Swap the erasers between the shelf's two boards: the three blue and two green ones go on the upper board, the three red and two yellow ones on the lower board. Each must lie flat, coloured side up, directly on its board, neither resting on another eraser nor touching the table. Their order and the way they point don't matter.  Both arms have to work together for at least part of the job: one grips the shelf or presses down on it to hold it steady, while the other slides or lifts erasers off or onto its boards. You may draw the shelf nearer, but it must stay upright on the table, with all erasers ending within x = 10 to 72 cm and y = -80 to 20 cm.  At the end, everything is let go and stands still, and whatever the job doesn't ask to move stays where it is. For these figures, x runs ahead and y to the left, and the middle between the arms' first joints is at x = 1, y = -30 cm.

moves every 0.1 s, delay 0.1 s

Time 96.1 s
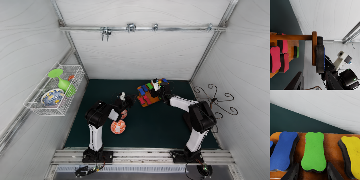C549 R531680408456546578587500549047 L500684393570501571502400500040

R536488474500520502500
R543486482501535504500
R540488495502524503500
R533489505503507501500
R527488517503500500500
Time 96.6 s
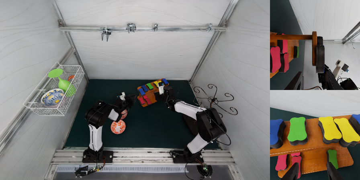C549 R543680401472547583595501531047 L500684393570501571502400500040

R523485524504500500500
R507489521503500501500
R496493517501501501500
R495493510
R496490507
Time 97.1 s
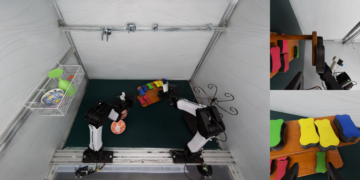C549 R552681407475548584596501528047 L500684393570501571502400500040

R497488505
R497487504
R497488504
R497488504
R497490503
R497494501
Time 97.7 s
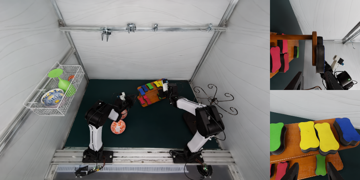C549 R551679409475547585596501528047 L500684393570501571502400500040

R499499499
hold
hold
hold
hold
